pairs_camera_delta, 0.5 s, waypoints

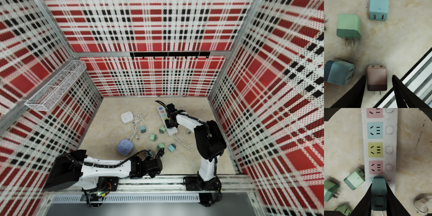R 68 134 845, -10 37 93, 95 -25 20, 26. L -41 370 686, 33 34 88, 71 52 -47, 58. Camera 796, -1 -64 -77

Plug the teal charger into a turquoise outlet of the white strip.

R: position x=+1 y=+2 z=-2 rotation rx=+0.5 ry=-0.2 rz=+0.2 grip=-26 | L: position x=+1 y=+2 z=+10 rotation rx=+0.6 ry=-1.3 rz=+1.6 grip=+1
